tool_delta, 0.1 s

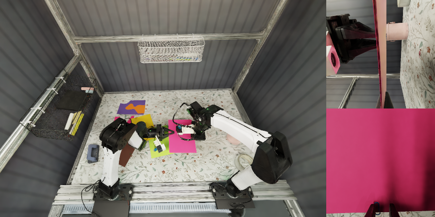R 151 692 331, -15 99 2, 6 -1 100, 18. L 31 704 368, 100 -2 0, 2 100 4, 1. Camera 821, -2 79 62, 100 3 0

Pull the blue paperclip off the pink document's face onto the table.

R495494505502499500501 L501512499496500494499
